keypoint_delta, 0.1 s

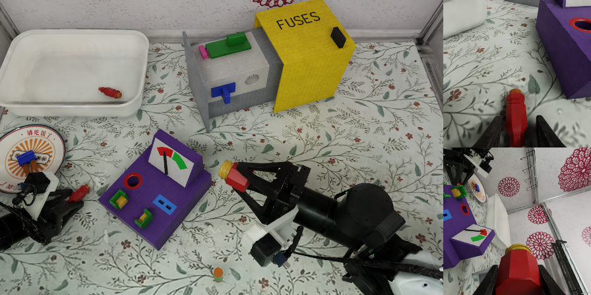R 36 497 220, -89 0 45, 13 -95 27, 38. L -319 690 256, 60 48 64, 73 -1 -68, 36. Camera 708, 0 87 49, 100 0 0

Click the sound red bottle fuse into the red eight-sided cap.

R499499501505467509495539489 L500502502469507525521506476
